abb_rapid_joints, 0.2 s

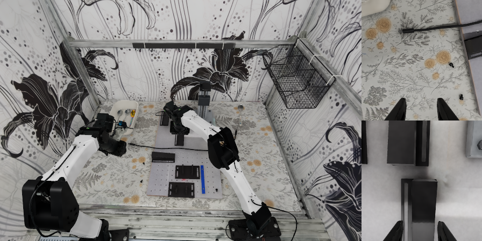R joints 32 144 131 -61 12 38, 484 -39 58, 35 -3 -94, -12 -99 -1, 39. L joints -8 88 70 -54 6 14, 334 249 146, 32 -12 -94, -37 -93 -1, 38. Camera -128 -11 869, 65 -3 -76, -7 -100 -2
T_ROB_R: MoveAbsJ [32.2,143.9,131.2,-61.4,12.2,37.8], vmax, fine, tool0;
T_ROB_R: g_MoveTo 38.8;
T_ROB_L: MoveAbsJ [-7.5,87.8,70.5,-53.8,5.7,14.1], vmax, fine, tool0;
T_ROB_L: g_MoveTo 38.3;

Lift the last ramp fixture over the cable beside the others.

T_ROB_R: MoveAbsJ [32.6,142.0,135.1,-66.8,12.2,35.8], vmax, fine, tool0;
T_ROB_R: g_MoveTo 38.1;
